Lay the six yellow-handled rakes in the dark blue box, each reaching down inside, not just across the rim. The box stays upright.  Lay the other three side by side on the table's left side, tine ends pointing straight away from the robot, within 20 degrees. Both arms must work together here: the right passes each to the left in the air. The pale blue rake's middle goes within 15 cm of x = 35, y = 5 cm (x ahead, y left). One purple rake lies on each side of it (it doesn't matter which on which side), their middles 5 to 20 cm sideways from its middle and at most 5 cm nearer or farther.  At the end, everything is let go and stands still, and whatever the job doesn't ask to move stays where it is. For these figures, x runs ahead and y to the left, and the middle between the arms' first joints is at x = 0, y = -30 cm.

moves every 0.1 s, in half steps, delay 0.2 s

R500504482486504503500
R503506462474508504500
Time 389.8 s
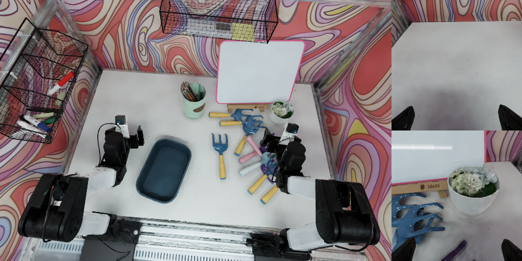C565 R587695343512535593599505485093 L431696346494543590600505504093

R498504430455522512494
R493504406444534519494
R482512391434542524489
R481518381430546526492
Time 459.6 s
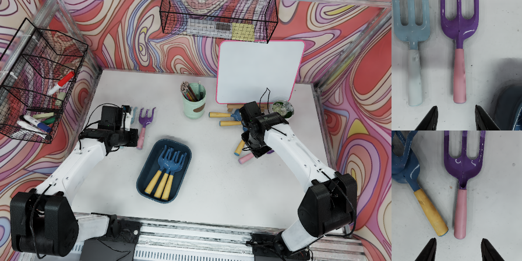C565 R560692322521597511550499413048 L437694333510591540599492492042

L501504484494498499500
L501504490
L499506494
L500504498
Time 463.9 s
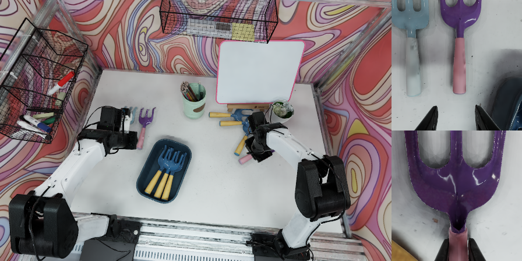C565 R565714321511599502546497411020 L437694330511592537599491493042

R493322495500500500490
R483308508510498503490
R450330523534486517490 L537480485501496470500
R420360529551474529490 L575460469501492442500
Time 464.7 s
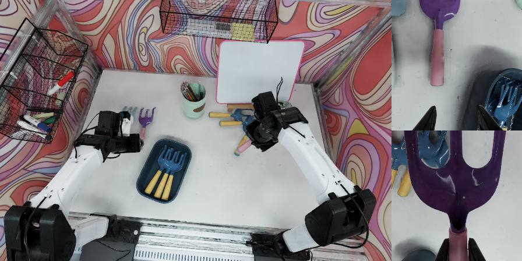C565 R550678324492596525559525423020 L448688324536585540592461500049

R332406531586442583490 L643358439513484378507
R328396528584440589490 L635360439513486382500
R331382523581440593490 L606394446510494413500
R335372515577440597490 L578426453508502439500
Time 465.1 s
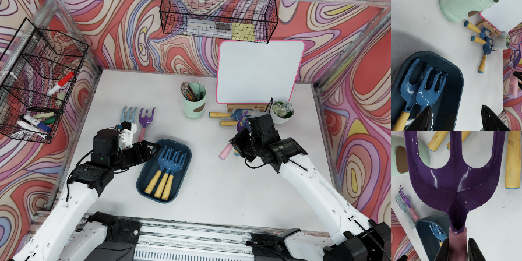C565 R529678321454577543560563452020 L470673311570551550558419502058

R346368508569442598490 L541446482507498463500
R356374501561444597490 L516460501508496477500
R371396496548448590490 L505464510509494485500
R386410488540452585490 L503468508509496489500
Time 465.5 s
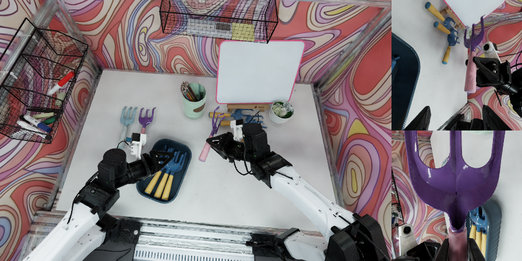C565 R507673321418541540536591482020 L479667305580535548539408502058

R409432490530462568490 L502472504509498493500
R427452495521472550490 L502474502509500493500
R457444496521482536490 L502478500508500495500
R478430500523490528490 L502486500506500497500
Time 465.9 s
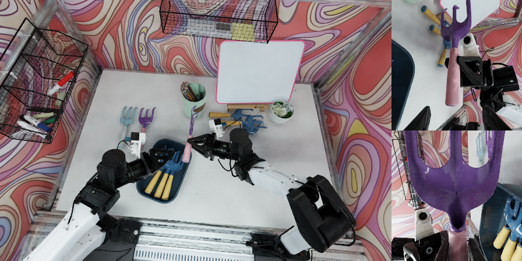C565 R491676321405516526513598488020 L479665306580531551536407501058

R488418505526494524490 L502494500
R493424507524496520490
R493434507522496516490
R493438507519496514490
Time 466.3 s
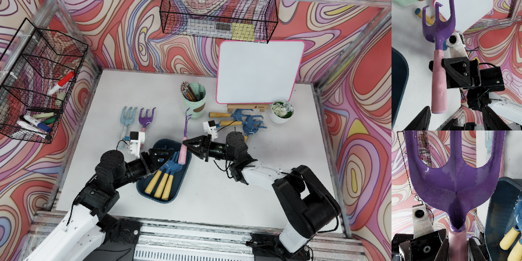C565 R489675320403510523507599489020 L479663306581529551534406499058

R495446507519498512490
R498462502515498509490
R500478500509500505490
R502486500
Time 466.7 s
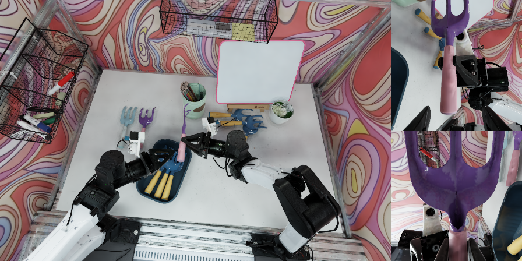C565 R488669321403503522502600496020 L479663306581529551534406499058

R502492502
R502494502
R502496502
R502496502
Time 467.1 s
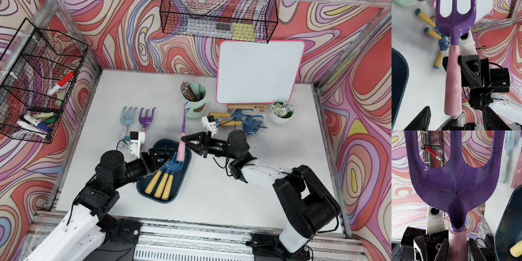C565 R488668321402501522501600498020 L479663306581529551534406499058

R502496502
R500496500
R500496500
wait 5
L511496513504498498500
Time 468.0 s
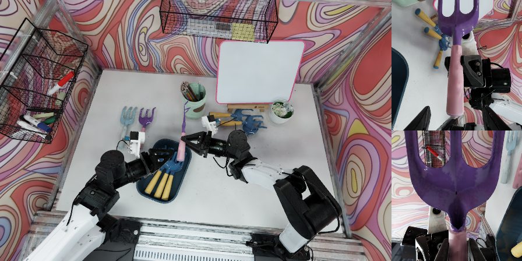C565 R488668321402501522501600498020 L479663306581529551534406499058

L524492526506496497500
L539492533508496497492
L544492538508496495492
L541484536507496493495
L539478535509496491500
